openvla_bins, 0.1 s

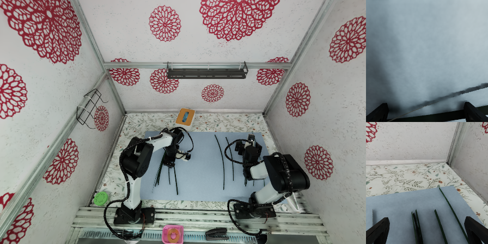R 401 129 939, 32 -53 79, 95 14 -28, 93. L -68 241 965, 1 67 74, -20 73 -66, 93. Camera 901, -2 -66 -75

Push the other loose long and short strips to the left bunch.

128 128 128 128 128 128 255 119 128 128 128 127 127 255
